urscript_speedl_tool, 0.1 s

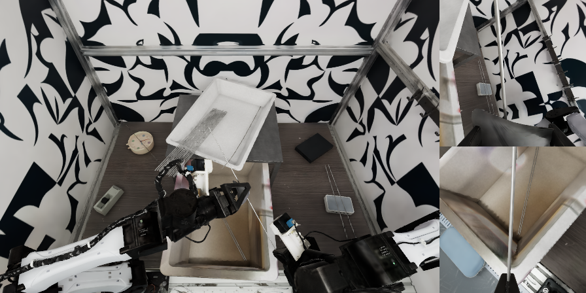R 155 620 140, -48 79 39, 76 15 63, 2. L 56 529 270, 80 17 57, 40 -87 -29, 61. Camera 903, 1 79 61, 100 -1 0

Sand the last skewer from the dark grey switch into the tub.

speedl(in_tool([0.000, 0.000, 0.000, 0.00, 0.00, 0.00]), a=5) # right
rq_move(255) # right
speedl(in_tool([-0.039, 0.001, -0.002, 0.00, 0.00, 0.00]), a=5) # left
rq_move(95) # left
